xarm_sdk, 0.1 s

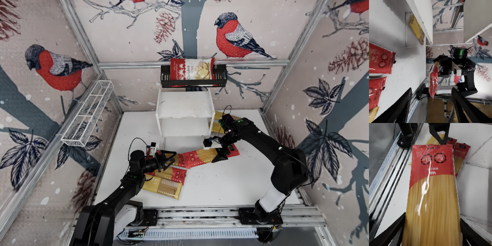R 260 -75 178, -19 58 -79, 97 26 -4, 80. L 242 123 188, 42 -90 -15, 0 -17 99, 72. Camera -118 58 900, 64 0 -77, -1 -100 -1
right.set_servo_cartesian([260.2, -75.1, 178.5, -177.3, -37.7, 103.2])
right.set_gripper_position(723)
left.set_servo_cartesian([242.1, 122.6, 187.8, 98.8, -4.0, 24.4])
left.set_gripper_position(650)

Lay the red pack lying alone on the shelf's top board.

right.set_servo_cartesian([264.7, -68.9, 205.1, -180.7, -40.2, 105.4])
right.set_gripper_position(356)
left.set_servo_cartesian([231.6, 110.6, 207.7, 95.0, -2.5, 18.6])
left.set_gripper_position(646)
